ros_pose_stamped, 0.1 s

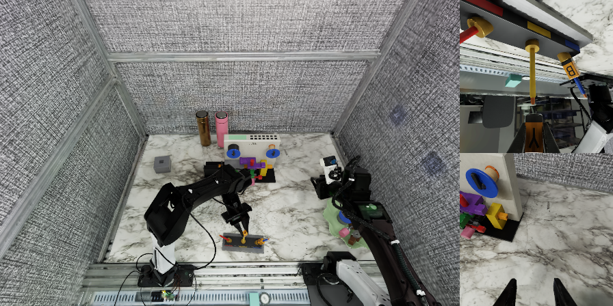R 291 -277 216, 79 20 -57, 24 -97 0, 36. L 122 14 128, -62 -33 -71, 45 -89 2, 15. Camera -118 64 887, 63 0 -78, -1 -100 -1
right_pose: {position: {x: 0.2906, y: -0.2766, z: 0.2164}, orientation: {x: -0.880, y: -0.109, z: -0.458, w: 0.055}}
right_gripper: {position: 0.0356}
left_pose: {position: {x: 0.1219, y: 0.0144, z: 0.1282}, orientation: {x: 0.900, y: 0.212, z: -0.369, w: 0.098}}
left_gripper: {position: 0.0154}

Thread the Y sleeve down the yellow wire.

right_pose: {position: {x: 0.2906, y: -0.2767, z: 0.2163}, orientation: {x: -0.881, y: -0.110, z: -0.458, w: 0.055}}
right_gripper: {position: 0.0360}
left_pose: {position: {x: 0.1234, y: 0.0152, z: 0.1217}, orientation: {x: 0.896, y: 0.214, z: -0.379, w: 0.092}}
left_gripper: {position: 0.0000}
